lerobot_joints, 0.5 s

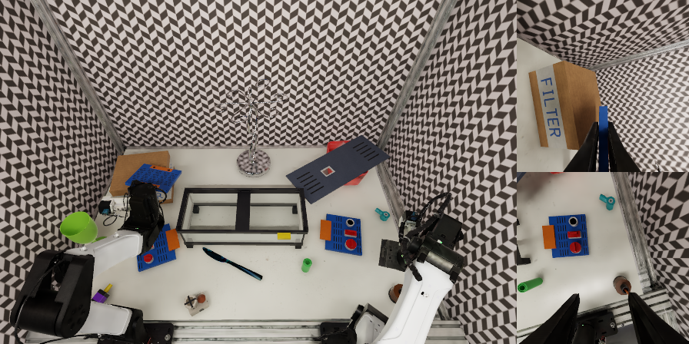R joints -39 50 51 -67 -9 -23, 164 -404 176, 40 -13 -91, -26 -96 3, 65. L joints -10 82 33 35 -43 -83, 396 355 195, 81 56 -19, 31 -13 94, 10. Camera -119 -37 889, 63 0 -78, 0 -100 -1
{"right_j1.pos": -39.3, "right_j2.pos": 49.5, "right_j3.pos": 50.9, "right_j4.pos": -67.4, "right_j5.pos": -9.1, "right_j6.pos": -22.7, "right_grip.pos": 68, "left_j1.pos": -9.8, "left_j2.pos": 82.0, "left_j3.pos": 33.4, "left_j4.pos": 34.8, "left_j5.pos": -43.3, "left_j6.pos": -83.2, "left_grip.pos": 10}

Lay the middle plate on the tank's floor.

{"right_j1.pos": -16.6, "right_j2.pos": 55.8, "right_j3.pos": 70.3, "right_j4.pos": -69.1, "right_j5.pos": -9.7, "right_j6.pos": -13.5, "right_grip.pos": 69, "left_j1.pos": -24.4, "left_j2.pos": 70.4, "left_j3.pos": 56.7, "left_j4.pos": -19.9, "left_j5.pos": -29.7, "left_j6.pos": -65.8, "left_grip.pos": 0}
